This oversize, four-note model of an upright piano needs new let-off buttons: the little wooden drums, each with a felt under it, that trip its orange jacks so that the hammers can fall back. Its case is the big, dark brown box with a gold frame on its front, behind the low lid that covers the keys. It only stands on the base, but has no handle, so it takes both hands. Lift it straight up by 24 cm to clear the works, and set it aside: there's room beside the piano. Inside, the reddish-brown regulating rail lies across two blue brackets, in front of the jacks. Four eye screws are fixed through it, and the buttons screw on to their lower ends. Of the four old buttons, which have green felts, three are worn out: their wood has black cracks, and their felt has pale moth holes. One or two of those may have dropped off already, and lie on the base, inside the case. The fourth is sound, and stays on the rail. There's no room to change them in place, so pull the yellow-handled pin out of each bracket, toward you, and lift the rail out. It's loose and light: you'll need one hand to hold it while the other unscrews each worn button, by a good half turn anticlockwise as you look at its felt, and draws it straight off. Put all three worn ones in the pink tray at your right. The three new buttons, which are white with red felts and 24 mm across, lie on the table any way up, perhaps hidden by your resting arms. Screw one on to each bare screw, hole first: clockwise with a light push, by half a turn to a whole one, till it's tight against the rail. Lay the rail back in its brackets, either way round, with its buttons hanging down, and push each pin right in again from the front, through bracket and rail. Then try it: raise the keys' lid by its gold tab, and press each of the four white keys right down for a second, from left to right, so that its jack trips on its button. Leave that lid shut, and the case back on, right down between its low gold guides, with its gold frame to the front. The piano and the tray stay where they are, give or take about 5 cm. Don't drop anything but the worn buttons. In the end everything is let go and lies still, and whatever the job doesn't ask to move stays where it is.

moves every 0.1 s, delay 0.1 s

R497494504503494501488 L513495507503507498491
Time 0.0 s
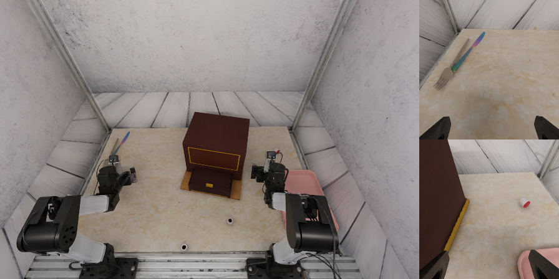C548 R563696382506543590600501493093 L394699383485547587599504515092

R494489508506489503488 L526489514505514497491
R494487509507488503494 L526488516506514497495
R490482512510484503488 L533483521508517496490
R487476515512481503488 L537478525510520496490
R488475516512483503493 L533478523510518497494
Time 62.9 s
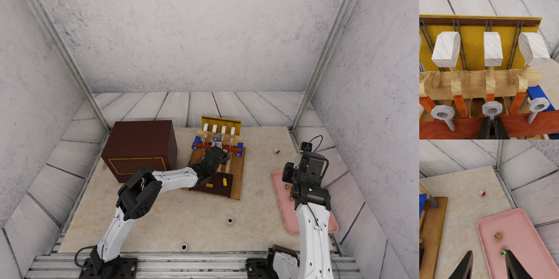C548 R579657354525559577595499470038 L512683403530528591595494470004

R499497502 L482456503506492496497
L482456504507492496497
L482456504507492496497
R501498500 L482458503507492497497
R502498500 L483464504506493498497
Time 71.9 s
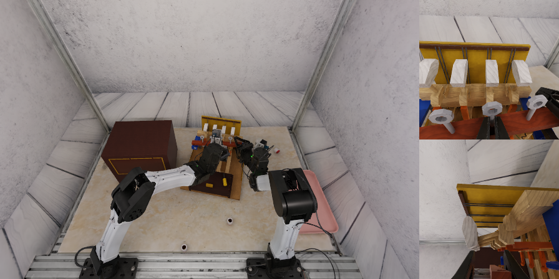C548 R529674404459504591506600499034 L509673404529524593596492473004

R497505496 L492495505502495500496
R498505496 L498496500502497500496
R499504497 L500496500
R500503498 L501498499
L501498500
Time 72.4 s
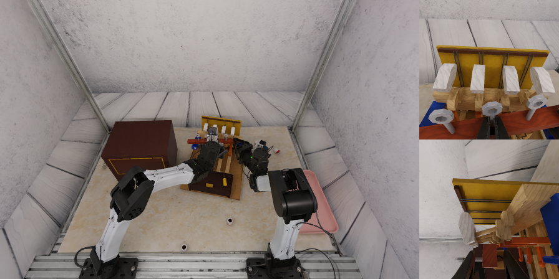C548 R528675403457505590507600497034 L506672405523522595597493478004

L502499500
hold
hold
R500498500
R500498500 L501502499
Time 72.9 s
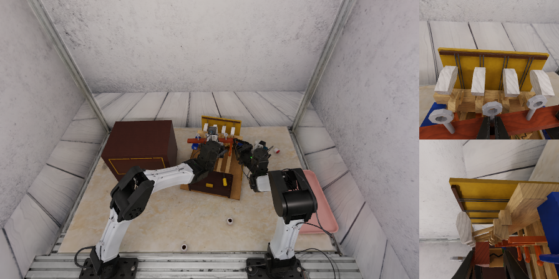C548 R528676403457506590506600497034 L506671405523521595597492478004

R500498500 L501502499
R500498500 L501502500
R500497500 L501502500
R500496501 L501502499
R500493503 L501502499
R499493505 L501502500
R499491508 L501502500
R498490508 L501502500
R498490508
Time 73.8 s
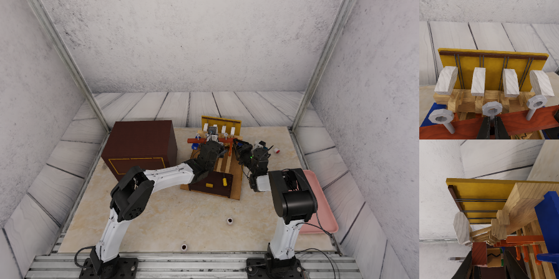C548 R528676404457507590507600495034 L506671405523521595597492478004

R499492506 L500502500
R499493505 L500502500
R499492505 L500502500
R499492505
R499493505 L500502500
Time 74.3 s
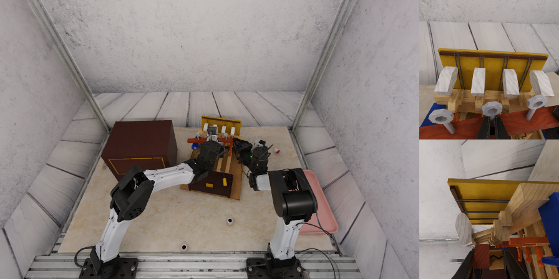C548 R528675404457507590507600496034 L506671405523521595597492478004

R500496503 L500502500
L500502500
R500502501 L500502499
R500502500
R500502500
R500502500
R500502500
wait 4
R500502500500500500467
